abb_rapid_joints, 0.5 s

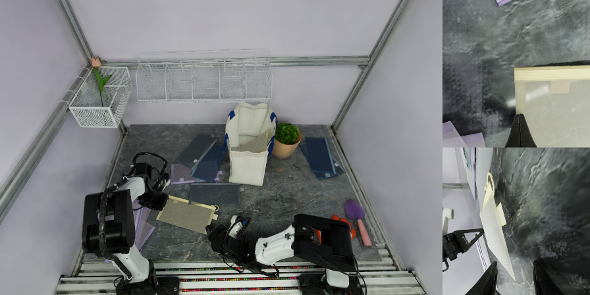R joints 76 111 44 27 28 110, 184 100 29, 62 54 -57, -40 -40 -82, 41. L joints 7 97 51 -36 11 26, 300 308 15, 13 -18 -98, -35 -93 12, 0. Camera -109 70 900, 63 -2 -78, -2 -100 0
T_ROB_R: MoveAbsJ [76.2,111.0,44.0,26.6,27.8,109.5], vmax, fine, tool0;
T_ROB_R: g_MoveTo 41.2;
T_ROB_L: MoveAbsJ [7.4,97.5,51.2,-36.4,10.8,25.9], vmax, fine, tool0;
T_ROB_L: g_MoveTo 0.0;

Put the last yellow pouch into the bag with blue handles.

T_ROB_R: MoveAbsJ [72.4,115.9,53.3,24.6,24.9,107.4], vmax, fine, tool0;
T_ROB_R: g_MoveTo 37.2;
T_ROB_L: MoveAbsJ [7.4,98.1,49.6,-35.8,11.1,25.9], vmax, fine, tool0;
